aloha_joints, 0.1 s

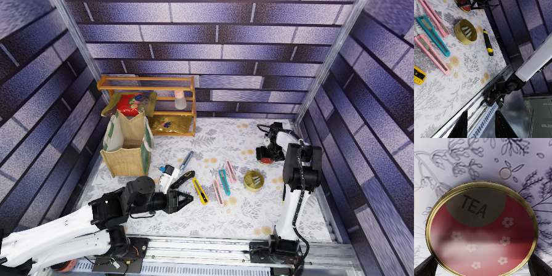R joints -5 122 88 -48 -1 -6, 427 -342 17, 14 0 -99, 1 -100 0, 90. L joints -60 44 38 -21 9 -51, 123 35 222, 30 -84 -46, -40 -55 73, 28. Camera -115 -42 849, 63 3 -77, 3 -100 0
[-1.052, 0.776, 0.656, -0.365, 0.164, -0.898, 0.30, -0.093, 2.135, 1.533, -0.843, -0.016, -0.112, 0.96]

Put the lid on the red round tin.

[-1.052, 0.776, 0.656, -0.365, 0.164, -0.898, 0.30, -0.093, 2.117, 1.558, -0.887, -0.016, -0.112, 0.53]
